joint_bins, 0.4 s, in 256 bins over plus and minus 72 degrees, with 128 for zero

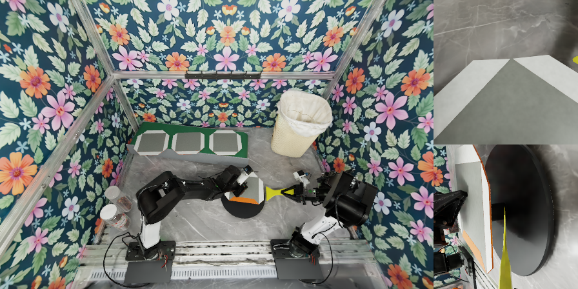R joints -37 96 46 -72 -58 -41, 212 -287 105, 27 85 -46, -8 -45 -89, 7. L joints -56 108 58 14 3 2, 274 -115 89, 41 -69 -60, -86 -50 0, 0. Camera -146 42 898, 64 -2 -77, -2 -100 1

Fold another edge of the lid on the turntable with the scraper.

135 128 128 124 119 128 0 128 128 128 127 128 128 0
